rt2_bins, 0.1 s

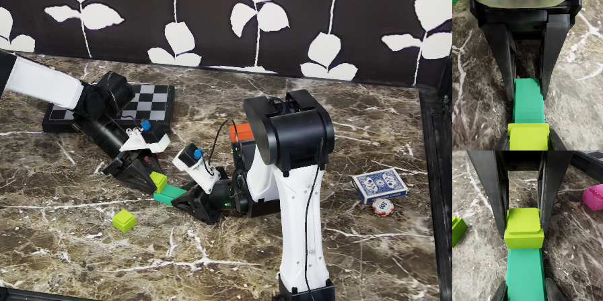R 291 -42 15, 22 88 -43, 97 -25 -2, 31. L 305 13 40, -19 -74 -65, -97 25 0, 30. Camera -565 -276 937, 73 12 -67, 16 -99 0

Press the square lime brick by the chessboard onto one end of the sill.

0 128 128 128 128 128 128 255 128 128 128 128 128 128 255
